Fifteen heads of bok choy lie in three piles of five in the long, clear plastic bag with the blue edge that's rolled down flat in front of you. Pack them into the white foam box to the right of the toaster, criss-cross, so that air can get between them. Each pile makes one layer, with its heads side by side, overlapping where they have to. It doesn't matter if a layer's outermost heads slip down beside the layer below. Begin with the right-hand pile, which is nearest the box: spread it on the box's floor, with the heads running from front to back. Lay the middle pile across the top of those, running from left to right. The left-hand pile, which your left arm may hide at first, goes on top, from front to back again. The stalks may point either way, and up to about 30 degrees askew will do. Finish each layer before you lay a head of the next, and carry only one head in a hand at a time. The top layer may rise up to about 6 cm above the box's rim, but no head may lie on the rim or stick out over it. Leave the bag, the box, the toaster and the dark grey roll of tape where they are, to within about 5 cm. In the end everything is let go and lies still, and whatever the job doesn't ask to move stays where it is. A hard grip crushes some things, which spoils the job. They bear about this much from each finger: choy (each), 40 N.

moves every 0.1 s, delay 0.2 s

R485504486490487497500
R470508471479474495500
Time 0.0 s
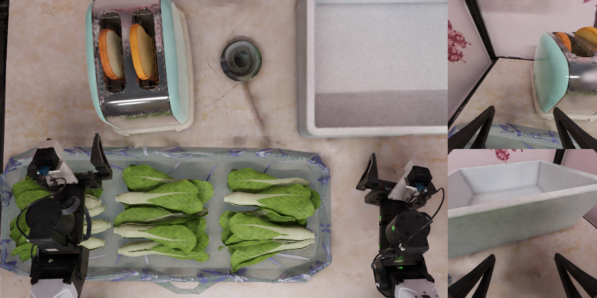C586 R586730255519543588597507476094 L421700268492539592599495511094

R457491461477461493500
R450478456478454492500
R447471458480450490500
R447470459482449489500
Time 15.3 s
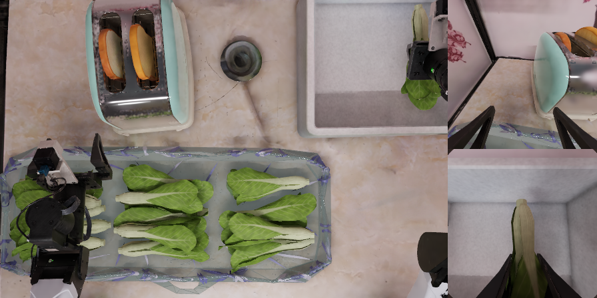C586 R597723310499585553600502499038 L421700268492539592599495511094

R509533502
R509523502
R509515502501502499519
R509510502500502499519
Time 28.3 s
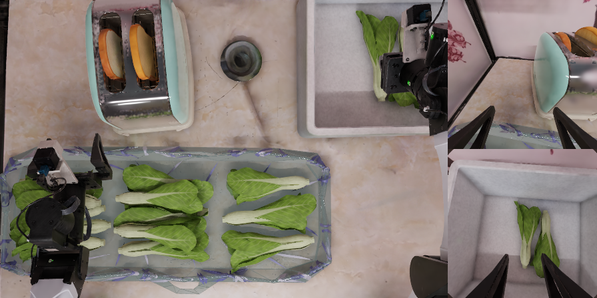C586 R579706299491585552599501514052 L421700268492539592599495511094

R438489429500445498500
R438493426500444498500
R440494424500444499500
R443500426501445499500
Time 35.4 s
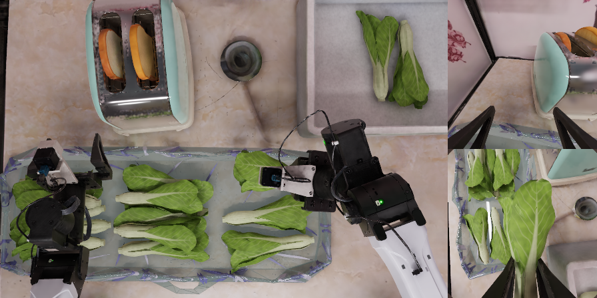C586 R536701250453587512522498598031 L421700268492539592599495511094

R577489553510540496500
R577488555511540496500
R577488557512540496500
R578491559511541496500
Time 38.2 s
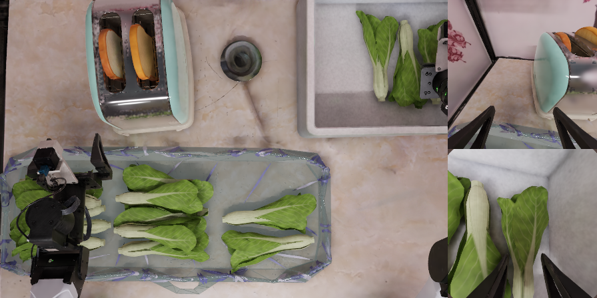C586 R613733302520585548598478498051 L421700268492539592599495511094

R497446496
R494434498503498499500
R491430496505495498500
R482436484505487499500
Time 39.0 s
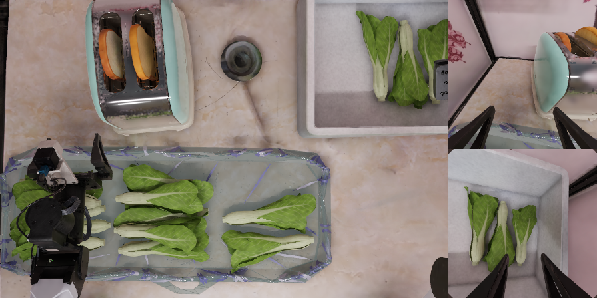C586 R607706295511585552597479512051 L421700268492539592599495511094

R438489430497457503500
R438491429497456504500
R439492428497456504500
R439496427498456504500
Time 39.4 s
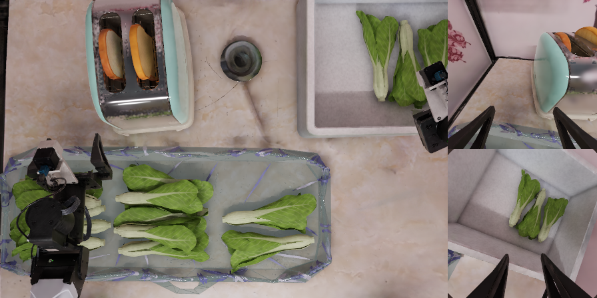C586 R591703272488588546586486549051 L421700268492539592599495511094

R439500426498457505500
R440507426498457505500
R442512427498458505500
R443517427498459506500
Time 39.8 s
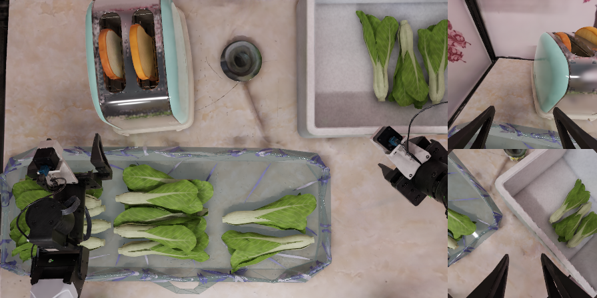C586 R574703250468589533559492580051 L421700268492539592599495511094

R444519426497459506500
R446518429497461506500
R448518432497463506500
R457516440497469505500
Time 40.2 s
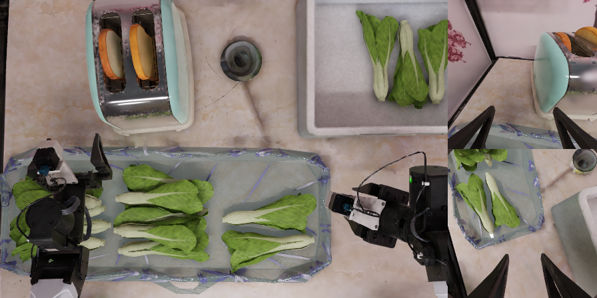C586 R557709229455588512522498597051 L421700268492539592599495511094

R465514447497475504500
R480508466498485503500
R491503481499492503500
R498500492500497503500
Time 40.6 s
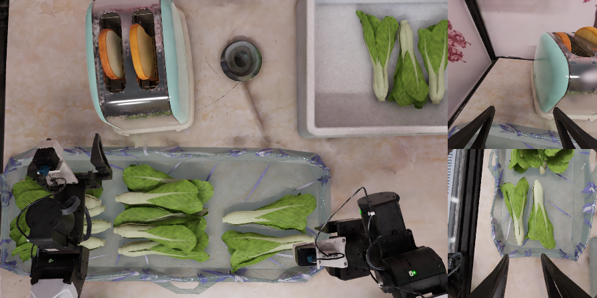C586 R545714213452587495493502600051 L421700268492539592599495511094

R500500494500498502500
R500501494
R500501494
R500501495
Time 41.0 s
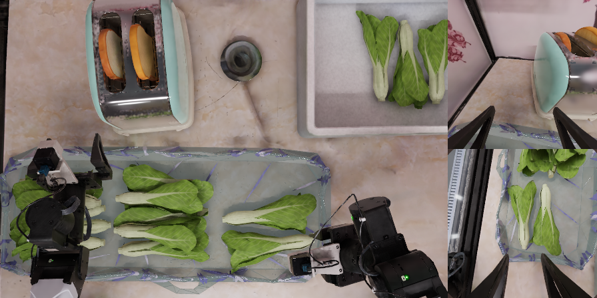C586 R545714212451587494491502600051 L421700268492539592599495511094

R500500497
hold
hold
hold
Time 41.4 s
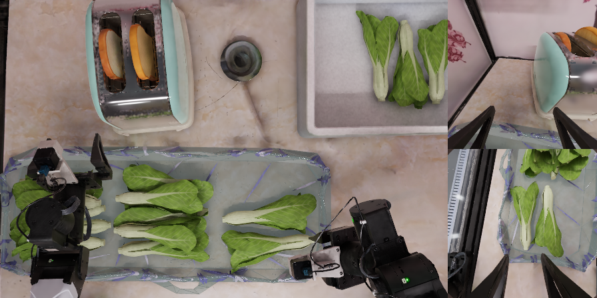C586 R544714211450586493490502599051 L421700268492539592599495511094

hold
R492509507502502501500
R484518514505503502500
R475531514505503502500
R469539513504503502500
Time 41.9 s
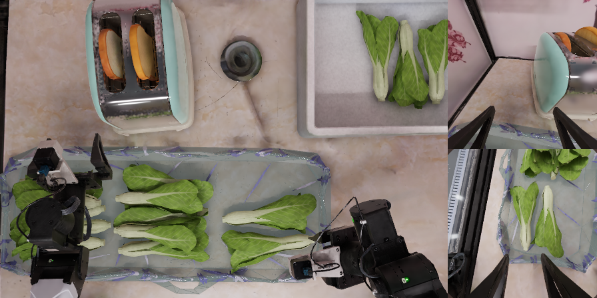C586 R544717211449586495491501600051 L421700268492539592599495511094

R470542510502503501500
R473541509502503500500
R477534509502503500500
R481531507502503499500
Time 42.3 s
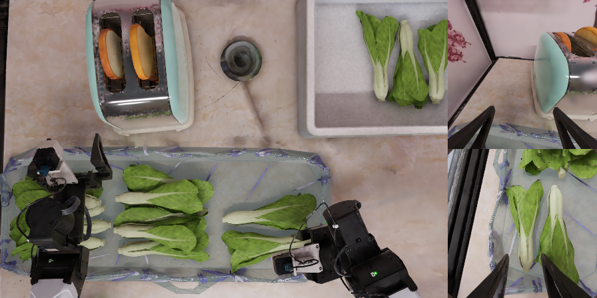C586 R535729210448585493489502599051 L421700268492539592599495511094

R486525506502502499500
R489522505
R493517505501502498500
R496514504
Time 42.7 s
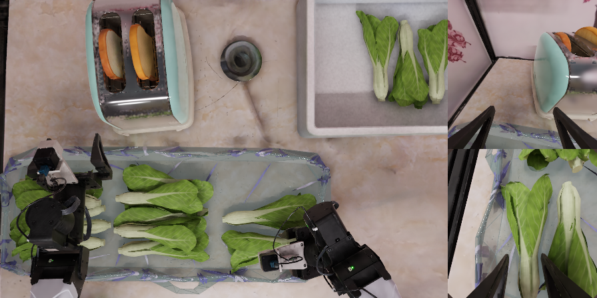C586 R531737209448585493489502599051 L421700268492539592599495511094

R498513506501501497495
R499513506500501497495
R499513505500501497491
R500511504500501497491
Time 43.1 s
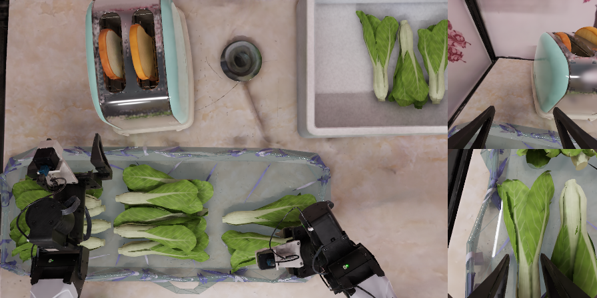C586 R530740209448585493490502599047 L421700268492539592599495511094

R501509503500501497491
R502508500499501496491
R504501496497501495491
R506494492495501494491
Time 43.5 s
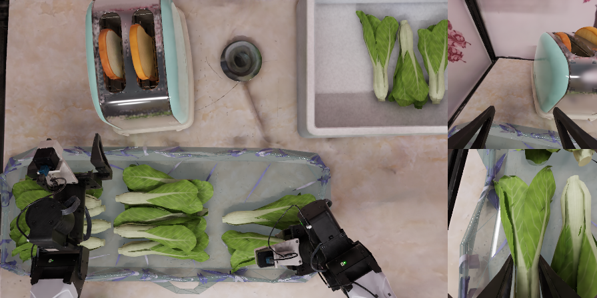C586 R530741210448585493490502599034 L421700268492539592599495511094

R506477492495501494491
R506460493496501495491
R499449504501501499491
R494447511505501501495
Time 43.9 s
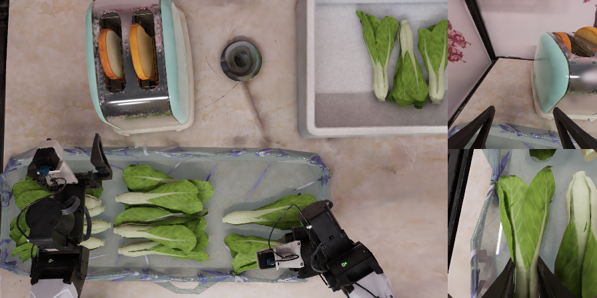C586 R532736207451586489490507599030 L421700268492539592599495511094

R496467507503501500495
R499485502500501498495
R501496499499501497506
R500498501
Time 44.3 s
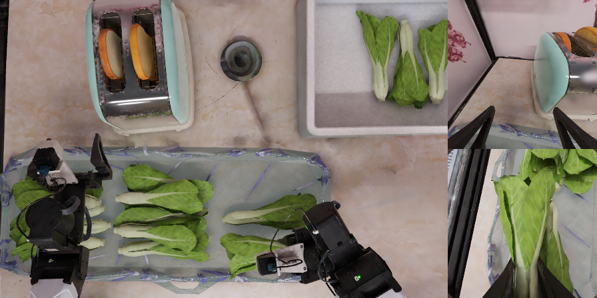C586 R530724210448585493490501599030 L421700268492539592599495511094

R499497503
R498496504
R498496505
R498497504
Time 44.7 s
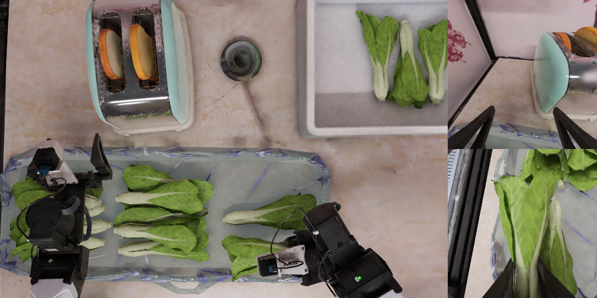C586 R531724209450586492490503599030 L421700268492539592599495511094

R499499502
hold
hold
hold
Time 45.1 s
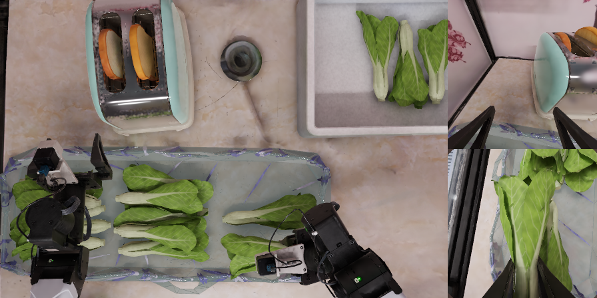C586 R530723210450587494491502600030 L421700268492539592599495511094

hold
R506490509497504501500
R512480517494510500500
R517464536493517502500
R520456547492522503500
R522455558492527505500
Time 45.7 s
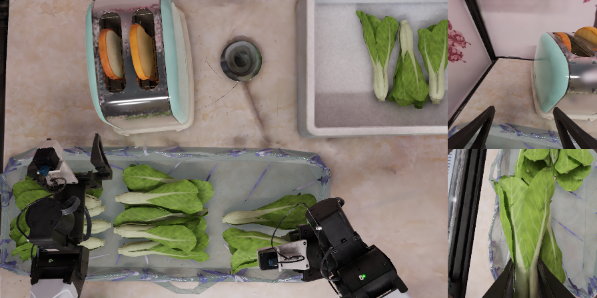C586 R532717217450586498499502600030 L421700268492539592599495511094

R523457563492531506500
R525468569492538508500
R526476575492543509500
R529489579492549510500
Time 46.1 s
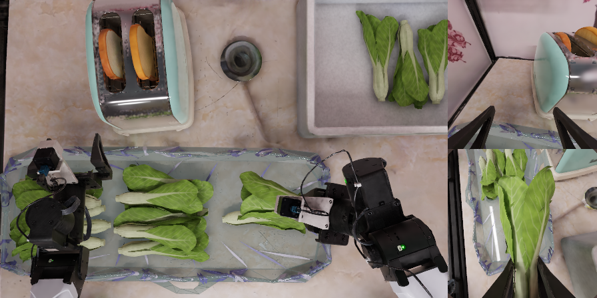C586 R538700239447584514531503595030 L421700268492539592599495511094

R532496586493553510500
R535501588493556509500
R538502590494557509500
R539501590496556508500
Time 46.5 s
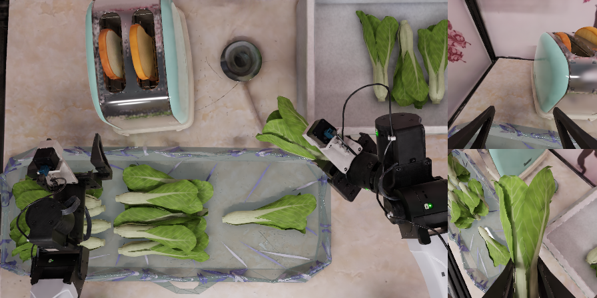C586 R545698262452582531571515568030 L421700268492539592599495511094

R540501589497556507500
R535505584499549506500
R531511576501543506500
R523527558501531504500
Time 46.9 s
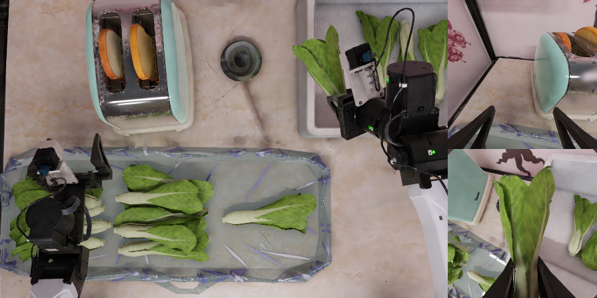C586 R551698289468581549594523523030 L421700268492539592599495511094

R517540545501521502500
R510553529501512500500
R505559523503506499500
R503561515502504499500
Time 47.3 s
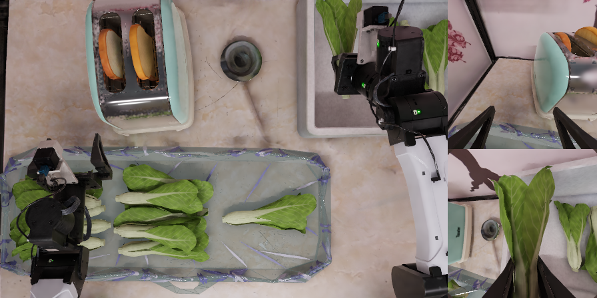C586 R553709301477583552596526500030 L421700268492539592599495511094

R503560513502503499500
R502550512502502499500
R502541510503501498500
R502526509503501498500
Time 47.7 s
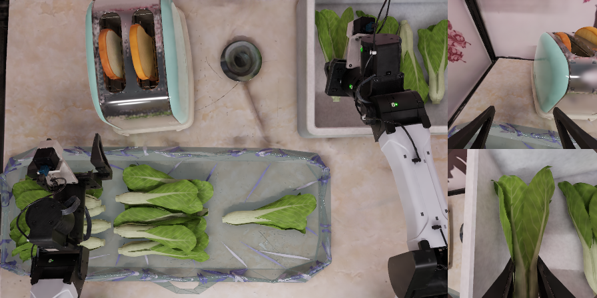C586 R553728301479585548596526496030 L421700268492539592599495511094

R502517508503501498500
R502510507503501499522
R503508506503501499522
R504509503501500498514
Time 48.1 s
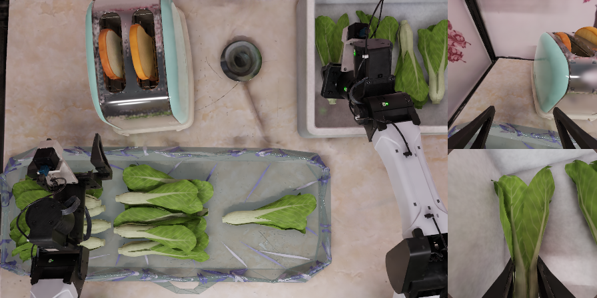C586 R553732302479585548596526496038 L421700268492539592599495511094

R504509499
R507499496498500498500
R510488493496500498500
R511469493496500498500
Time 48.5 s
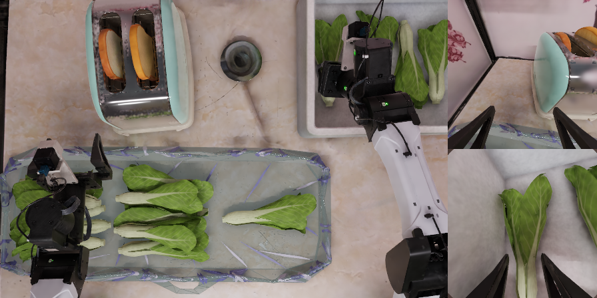C586 R553732302479585549596526496052 L421700268492539592599495511094

R512451496
R509439497503496498500
R507436494504493498500
R499439482507483497500
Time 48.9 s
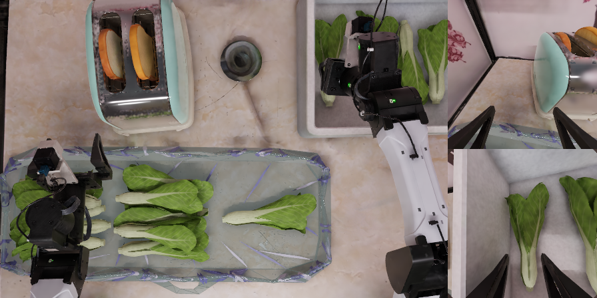C586 R553721302479586547597525496052 L421700268492539592599495511094

R490441473511475496500
R481456450511463495500
R474470435511454493500
R470484424510448493500
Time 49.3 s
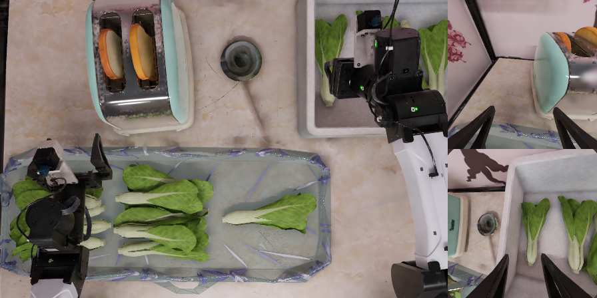C586 R552705294472583547596524516052 L421700268492539592599495511094

R466490422511445493500
R464495421511443493500
R465499420511443493500
R467507421511444494500
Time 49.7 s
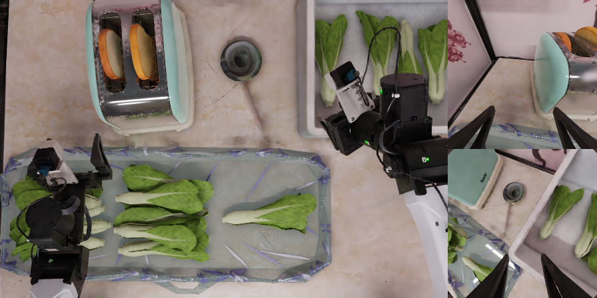C586 R546702269456584533578516561052 L421700268492539592599495511094

R468516421511445494500
R471524425509447495500
R473529428508450495500
R478527439506459497500
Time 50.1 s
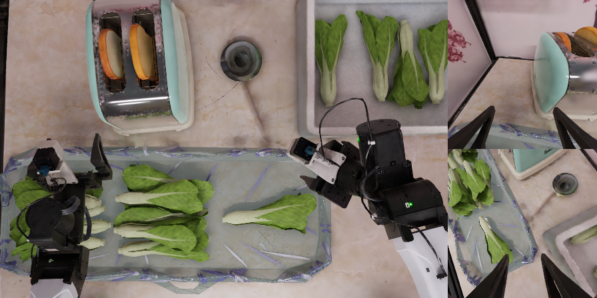C586 R538706245449585514536507593052 L421700268492539592599495511094

R482524445503467498500
R489513467502479500500
R495505483502488501500
R499501493502495502500
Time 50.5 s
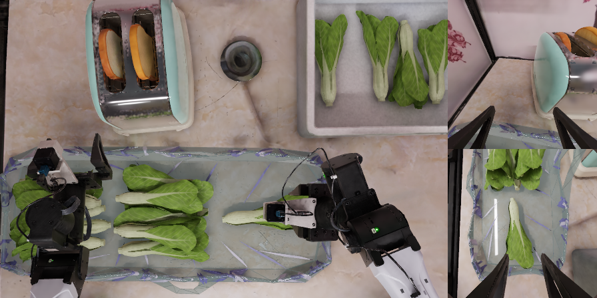C586 R533714229451587497501504600052 L421700268492539592599495511094

R501500494501497501500
R501500495
R500500495
R500501495
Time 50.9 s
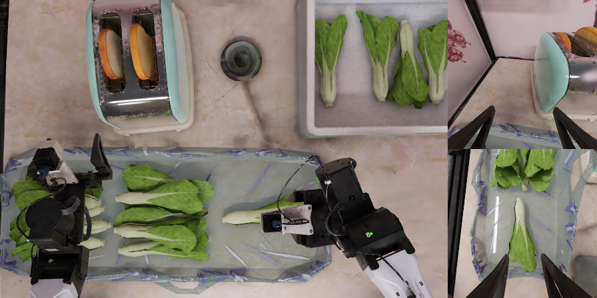C586 R532714229451587497498502600052 L421700268492539592599495511094

R500501496
hold
hold
hold
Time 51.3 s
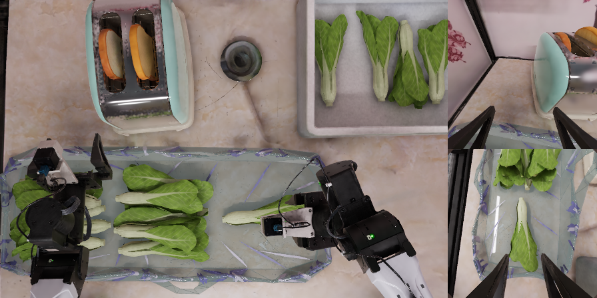C586 R533715228450587496496502600052 L421700268492539592599495511094

hold
R490509505502501502506
R481517509504502503506
R472530507504502502506
R467538507503502502500
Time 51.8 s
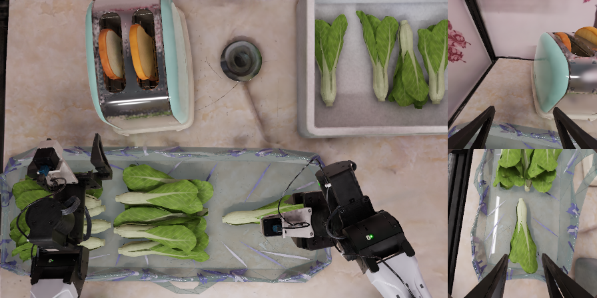C586 R531717228449586497495501600057 L421700268492539592599495511094

R470545506
R474547507500503499500
R480542507500504498500
R483536508500504498500
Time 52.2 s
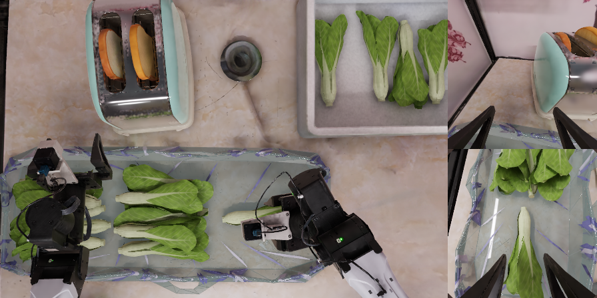C586 R521728225447585496493500600060 L421700268492539592599495511094

R488530506500503498500
R492527505499503497500
R497523504499503497500
R500521503499503497500
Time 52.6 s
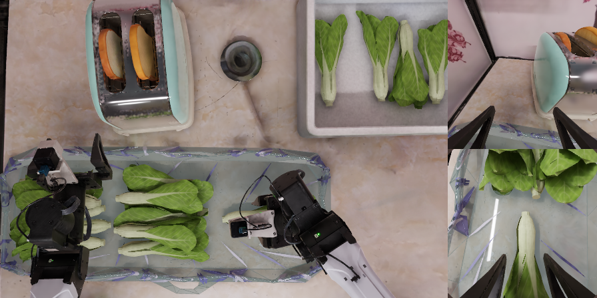C586 R516736225447585496492500600060 L421700268492539592599495511094

R502520503499503497495
R503520503499503496495
R503518502498502496491
R503516501498502496491
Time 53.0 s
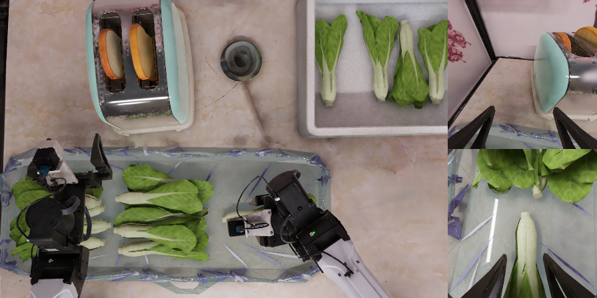C586 R515739225447584496493500600056 L421700268492539592599495511094

R504515500498502496491
R505514499497502496491
R507507496496502495491
R508499493494502494491
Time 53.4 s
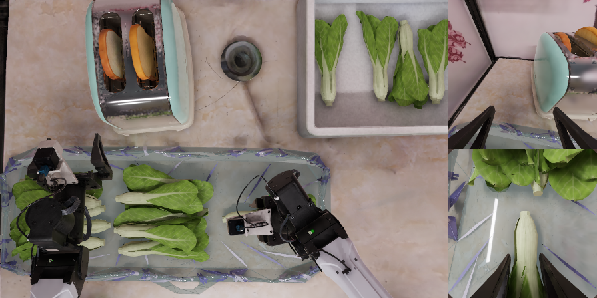C586 R516740225447585496493501600042 L421700268492539592599495511094

R509482493494502494491
R508465494495502494491
R502450503500502497491
R497444511504502500491
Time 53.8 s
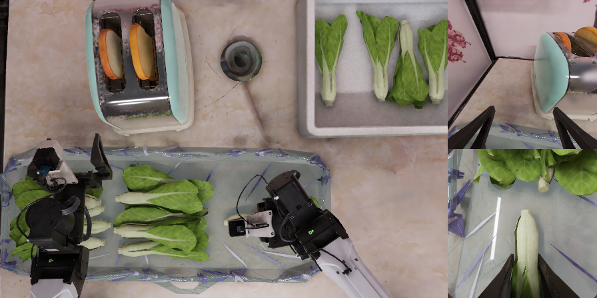C586 R517737222450586491493506600034 L421700268492539592599495511094

R498464508503502499491
R502484503500502498495
R505499499498502496495
R504501500499502497495
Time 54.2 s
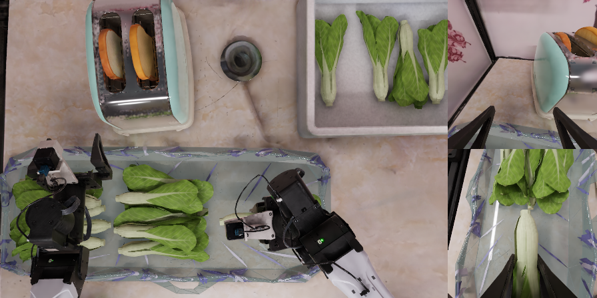C586 R515723226447585496493501600032 L421700268492539592599495511094

R503500502500502497506
R502500503500502498500
R501500503
R500499503
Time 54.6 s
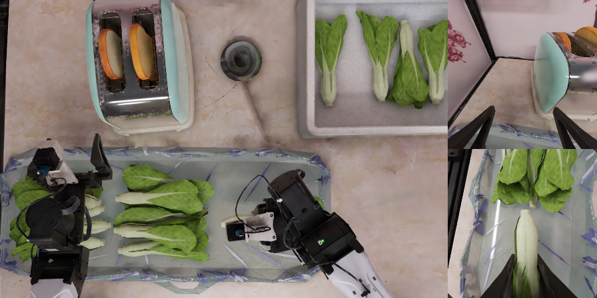C586 R516723225449586495493502600032 L421700268492539592599495511094

R499498503
R499499503
hold
hold
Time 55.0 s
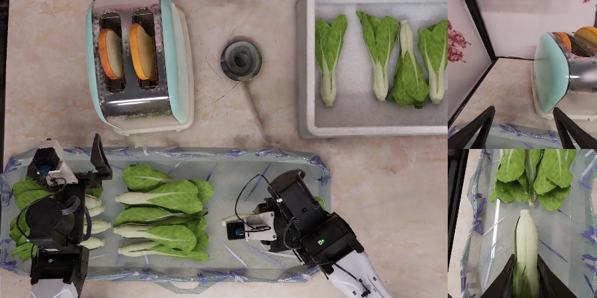C586 R516723225449586496495502600032 L421700268492539592599495511094

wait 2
R508490505498505499500
R517479510496510498500
R524462523497516499500
R531450534498520500500
